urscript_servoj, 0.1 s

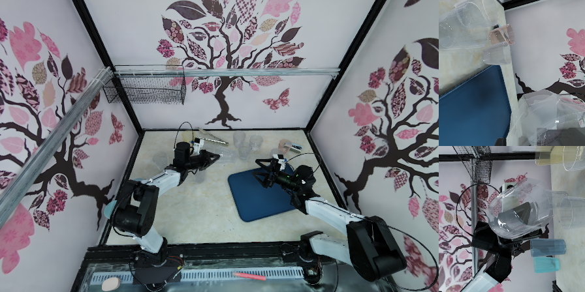R joints 14 68 22 45 -47 90, 288 -111 229, 50 87 -1, -2 0 -100, 90. L joints -19 94 50 24 47 -60, 376 61 193, 39 -89 -24, -15 -32 94, 8. Camera -132 69 878, 64 -2 -76, -3 -100 1
servoj([0.2402, 1.1920, 0.3892, 0.7897, -0.8142, 1.5754]) # right
rq_move(0) # right
servoj([-0.3285, 1.6421, 0.8771, 0.4173, 0.8259, -1.0484]) # left
rq_move(233) # left

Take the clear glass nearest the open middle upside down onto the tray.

servoj([-0.3766, 1.6939, 0.7355, 0.9551, 0.8504, -1.4555]) # left
rq_move(255) # left
